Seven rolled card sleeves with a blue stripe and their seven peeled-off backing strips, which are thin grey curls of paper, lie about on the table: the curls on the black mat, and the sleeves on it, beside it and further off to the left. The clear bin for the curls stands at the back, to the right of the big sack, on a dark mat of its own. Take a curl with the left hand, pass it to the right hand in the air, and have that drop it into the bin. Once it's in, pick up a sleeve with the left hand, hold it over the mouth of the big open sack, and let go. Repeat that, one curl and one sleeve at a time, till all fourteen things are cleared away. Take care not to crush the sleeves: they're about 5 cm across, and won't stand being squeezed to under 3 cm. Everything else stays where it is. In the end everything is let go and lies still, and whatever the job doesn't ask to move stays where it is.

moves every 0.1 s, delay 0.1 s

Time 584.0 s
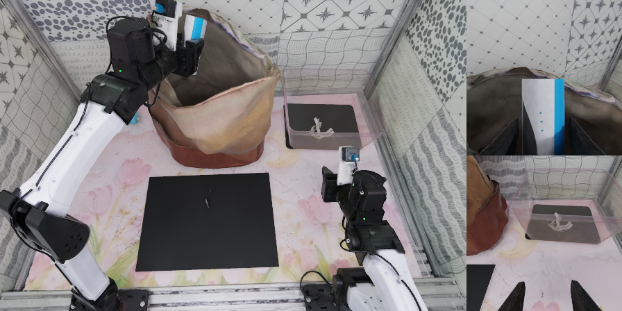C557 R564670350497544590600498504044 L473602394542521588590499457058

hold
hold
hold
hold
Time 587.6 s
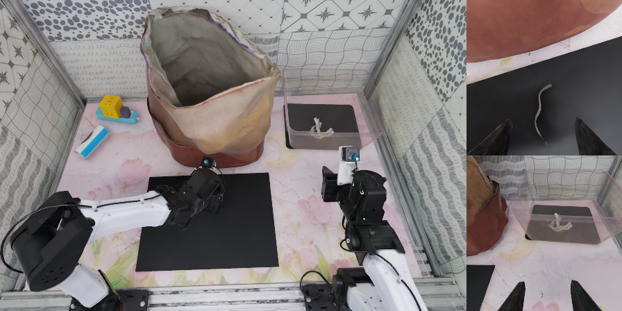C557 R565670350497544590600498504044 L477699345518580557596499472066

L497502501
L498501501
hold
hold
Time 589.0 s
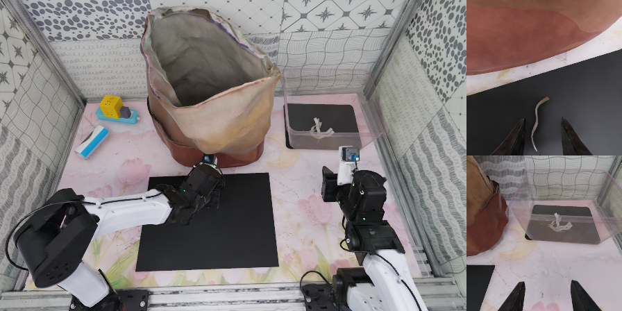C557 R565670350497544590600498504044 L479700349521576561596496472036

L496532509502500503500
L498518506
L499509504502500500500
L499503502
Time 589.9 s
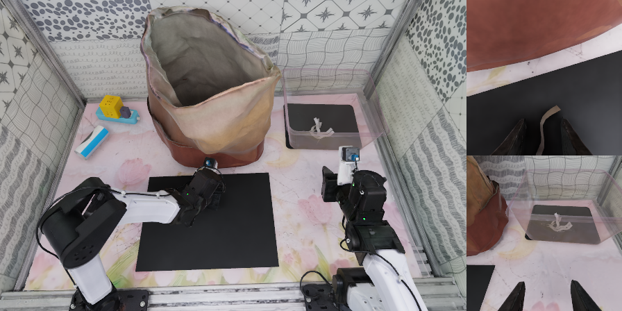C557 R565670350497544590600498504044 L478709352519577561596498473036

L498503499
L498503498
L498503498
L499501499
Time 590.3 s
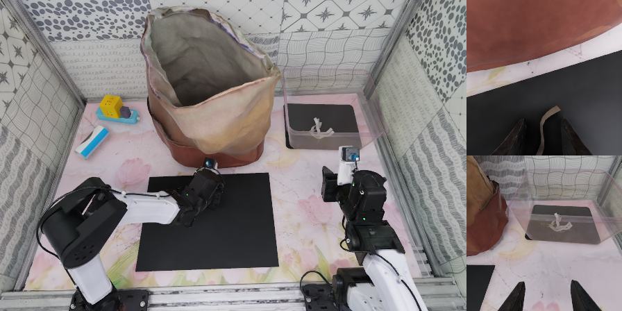C557 R565670350497544590600498504044 L478710352519576562596498472036

hold
hold
R496502497498499500500 L499500500500500501470
R492505494497497500500 L499500500500500501470
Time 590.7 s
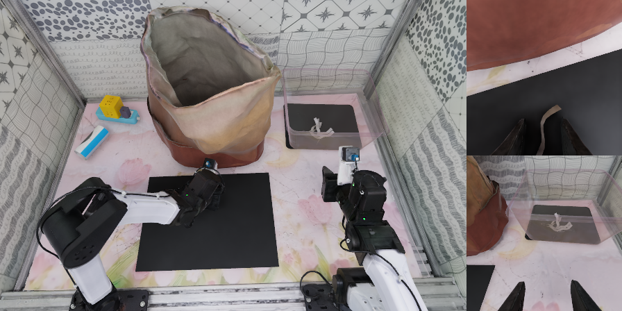C557 R565670350497544590600498504044 L478710352519576562596498472028

R484507490495493499500 L499500500500500501485
R477508486495490499500
R468508482494486498500
R463508479494483498500
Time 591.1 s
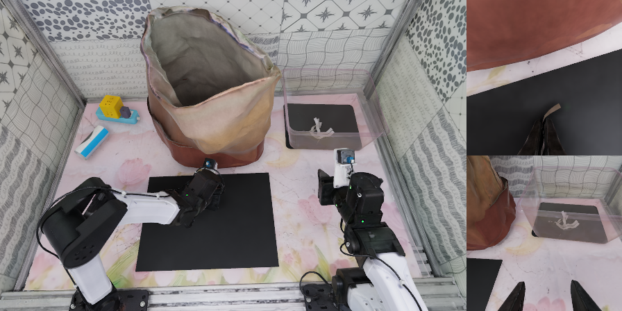C557 R560670348491545589599498511044 L478710352519576562596499472003

R459508476493480497500 L495493495500496499500
R457507474494479497500 L491486491499493499500
R456504472494477497500 L494472488502486488500
R456501472495477497500 L499458488506480477500
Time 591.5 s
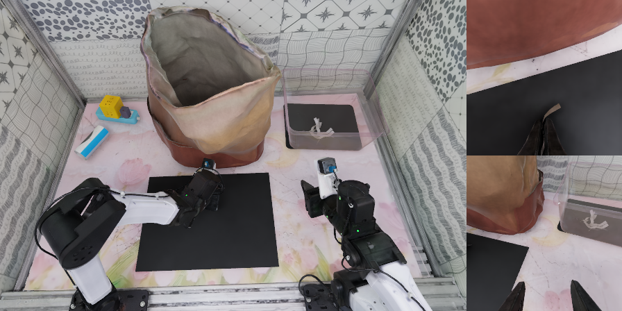C557 R546671340474548584595497531044 L476709351516577562597499476003

R458498471496477498500 L502459483505478470500
R457493471498477498500 L502467480502477467500
R458491471498477499500 L499476471493480468500
R458490471498477499500 L497481461486485469500
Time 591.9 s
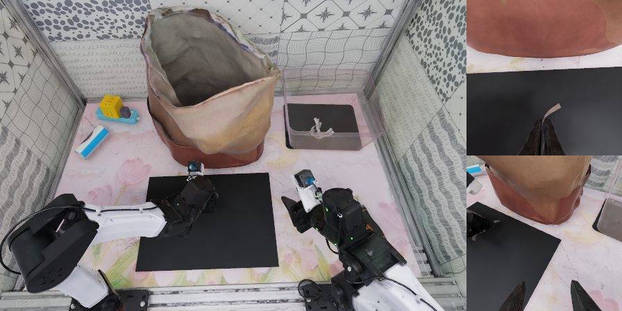C557 R532672331455552573584497555044 L475700345521570568597478494003

R460492471498478499500 L505483458478490472500
R459495470497477498500 L512490456470496475500
R459494470498477499500 L524497459464496479500
R458491470499478500500 L532499462461494480500
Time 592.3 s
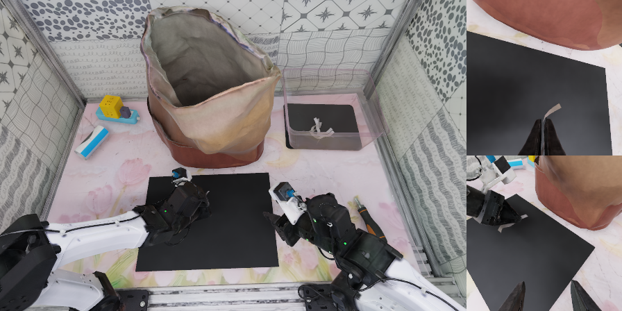C557 R517672320437554556565498576044 L477696334533576556587453512003

R460488476501481502500 L539491463461493480500
R461486483503485504500 L540490460461494481500
R464486496504491506500 L535488464465496484500
R464487505505494507500 L531486471470496487500
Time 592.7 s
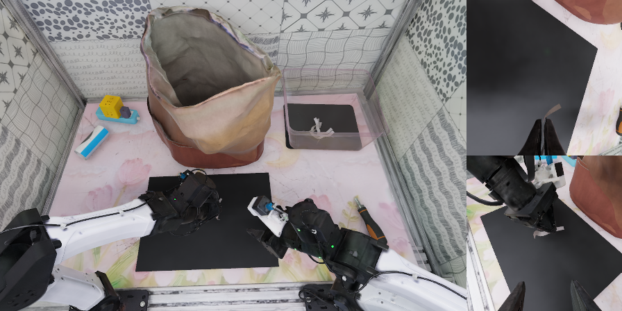C557 R507673312429556543551498586044 L487692328544582536577444532003

R467495512504497506500 L523486481479497490500
R469503514502498504500 L518488487485498493500
R474507512501499503500 L512491489490500495500
R478510509501499501500 L509493491493501496500
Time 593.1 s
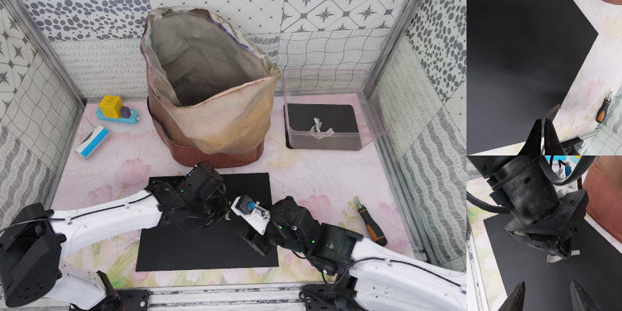C557 R499677315428557541548498588044 L493689326550583524570444545003

R484506505501499501500 L507494492495501497500
R489506503500499500500 L506494493496501497500
R493503501 L506494494497501498500
R495500500 L506494494497501498500
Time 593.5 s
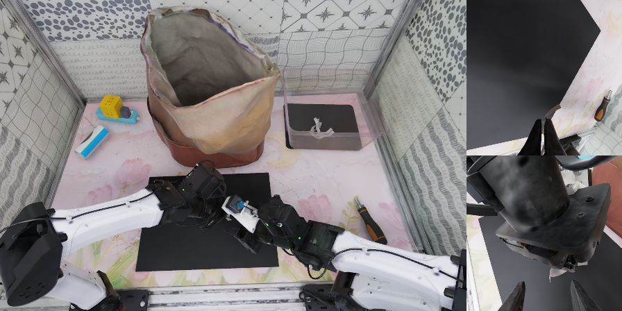C557 R495681317429558540547498588044 L493689325551583522570445546003

R496498500 L506494495498501498500
R497498499 L504496496
R497499499 L501498498
R497499499
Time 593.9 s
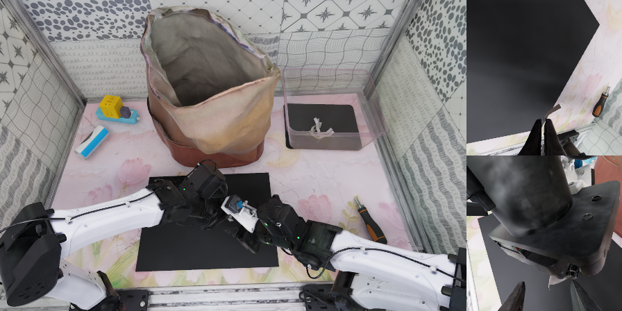C557 R494681317429558540547498588044 L495688323552583520569445547003

R497499499
R498499500
R499498501
R499498501
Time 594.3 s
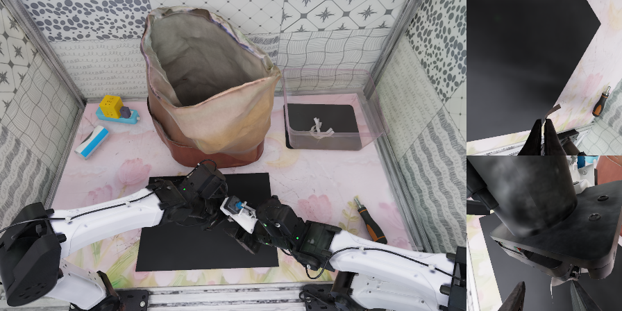C557 R494681316428558539547498588044 L495688323552583520569445547003

R499498501
R499498501
R500498501
R500498501
R500498501
R500498501
R500498501
R500498500
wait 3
R500500500500500500462
R500500500500500500462
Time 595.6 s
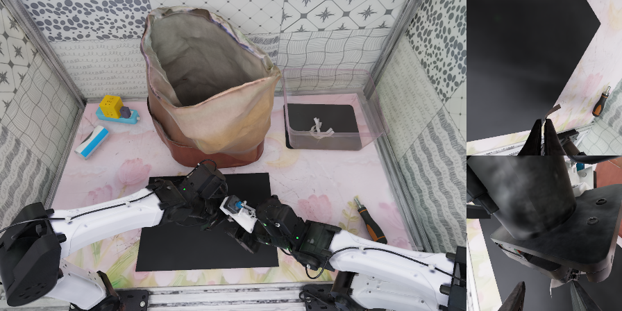C557 R493681316428558539547498588034 L495688323552583520569445547003

R500499500500500500480
hold
hold
hold
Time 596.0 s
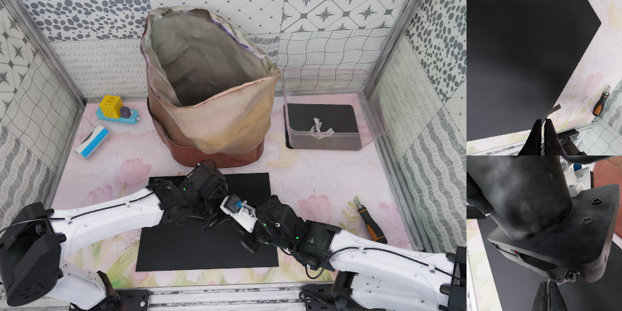C557 R494681317429558540548498588002 L495688323553583519569445547003

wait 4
L501500500500500499540
L501500500500500499540
L500500500500500500540
L499501499500500500534
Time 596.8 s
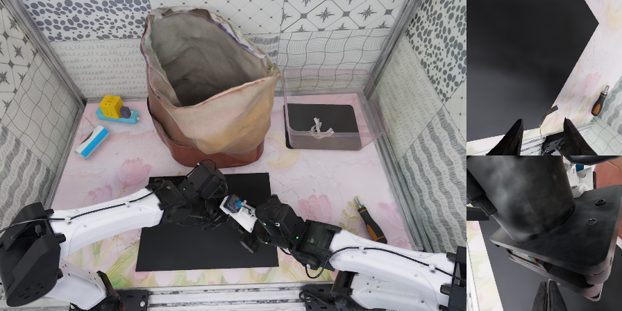C557 R493680317428558540547498588002 L495687323553582520569444547045

L499502499500500501525
L499502499499500501509
L499502499
L499502499
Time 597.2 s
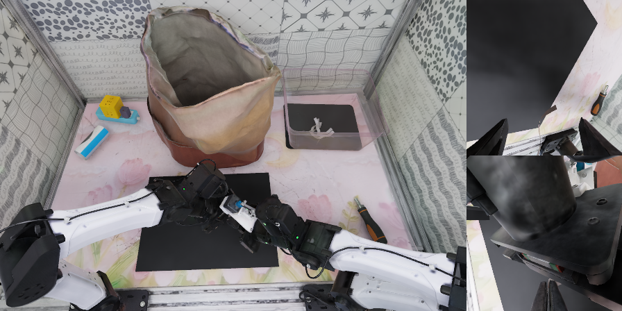C557 R493680317428558539547498588002 L495687323553582520569444547074

L499502499
L489500498498503502500
L479499496497506504500
L466490509502504505500
L456482523508499505500
R509507500498503498500 L447489513514503509500
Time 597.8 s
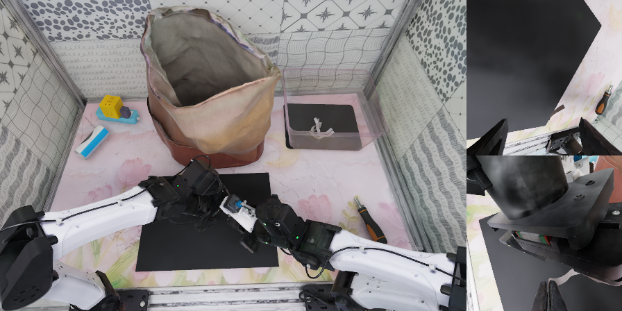C557 R493680317428558539547498588002 L489685325552584519571446545074

R518512500496505496500 L443501497518508514500
R532512509496510495500 L438517488515517520500
R544514517495513493500 L436527492511523524500
R553502536498520494500 L434522518507523524500
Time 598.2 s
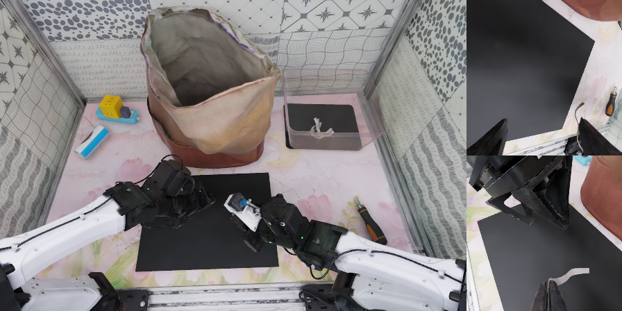C557 R498679319430557543551499586002 L473682325546584529579446530074

R555490548500524495500 L433516533504523522500
R554479555502525496500 L432509546503522520500
R551468560505525498500 L435503552503523517500
R551466561505524498500 L436503551503525517500
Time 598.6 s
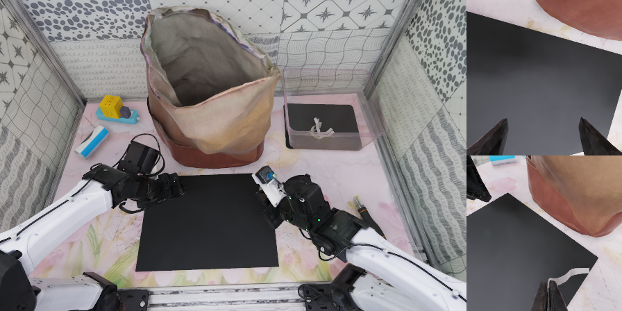C557 R515673336446557562574497567002 L450685338531591529592464517074

R552470560504524497500 L435506549502526517500
R553472560503523497500 L435509546501527517500
R553471560504522498500 L436511544500527516500
R554475562504522499500 L436511543500527515500
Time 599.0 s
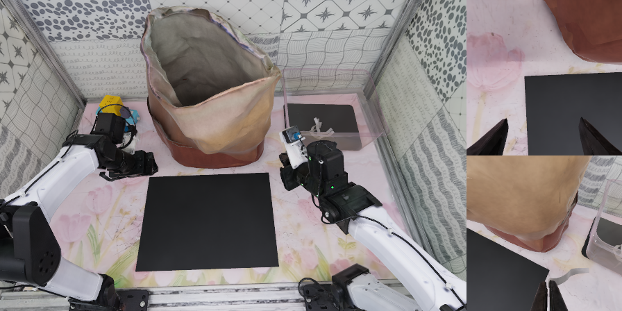C557 R531661357465552578590494544002 L427685357520594528598480500074

R555479564504522499500 L435510543500527514500
R555485567503521500500 L433510543501527514500
R556489569503521502500 L432511543502526513500
R557496570503521503500 L431513542502525513500
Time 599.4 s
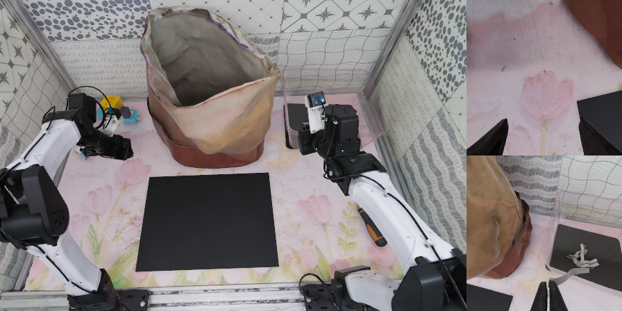C557 R548655378485550585597493521002 L404686373512595528597494478074

R557502569503520504500 L431514542502524513500
R551510562502518504500 L436515538502521512500
R545514555501515504500 L443516534502517510500
R533514540500511503500 L458516523501512507500
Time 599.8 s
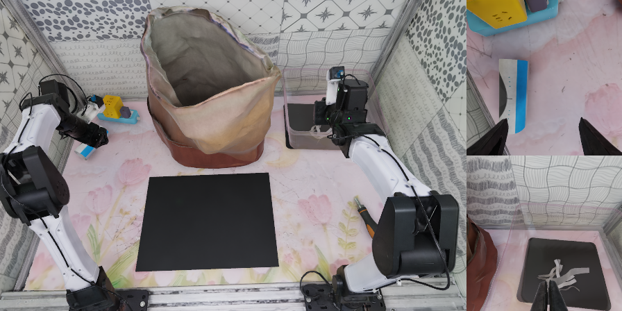C557 R565657400501550587600496502002 L380687389504594533591510461074

R525513529500508502500 L469515516500507504500
R515509517500505502500 L484514505498504501500
R510505510501504501500 L493513501498502500500
R507504506501503501500 L498514497497501499500
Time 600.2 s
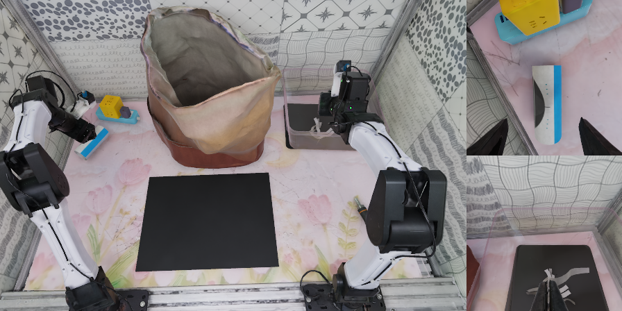C557 R570660408505551586600498495002 L370687395501593536588517455074

R506503505 L499514496497501498500
R506504505 L499514496497500498500
R506505505 L499514496497500498500
R506505504 L499514497497500498500
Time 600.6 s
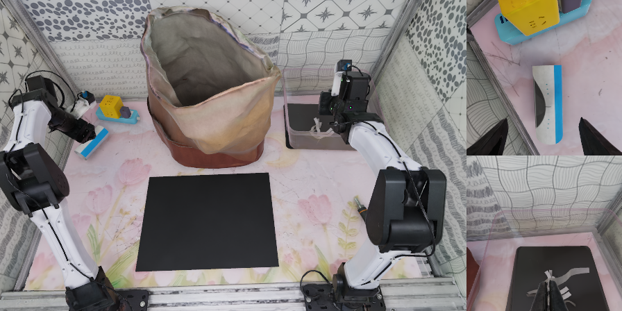C557 R571660409506550586600498494002 L370687395500593536587517454074

R505504503 L499513497497500498500
R502501502 L500511497497500498500
L501505498
L502500499
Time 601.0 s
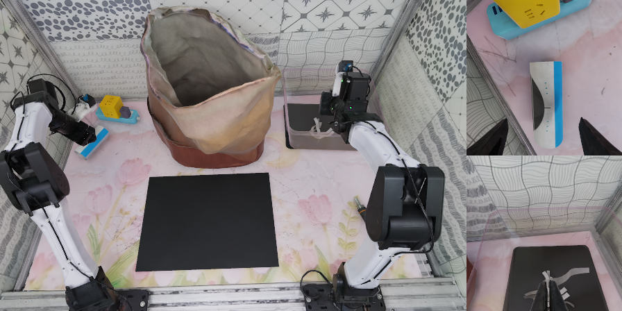C557 R572661409507550586600498493002 L369691394501594533587515454074

L502498500
L501498501
L501498501
L501498501
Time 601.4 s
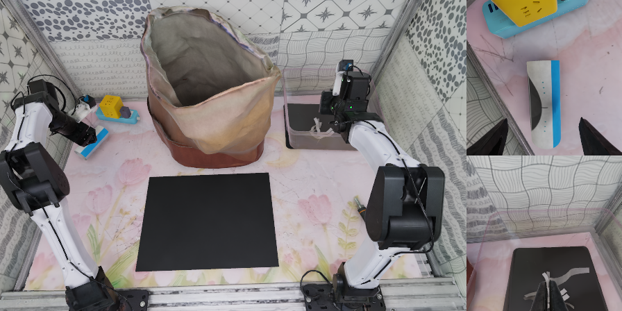C557 R572661410507550586600498492002 L370691394502595533587514453074

L500498501
L500498501
L500498501
L500497501
L500498501
L500498501
L500498501
L500498501
L500498501
L500498501
R500500499499500500540 L497500506503498501500
R500500499499500500540 L494503510505497502500
R500501499499500500525 L494514512505496502500
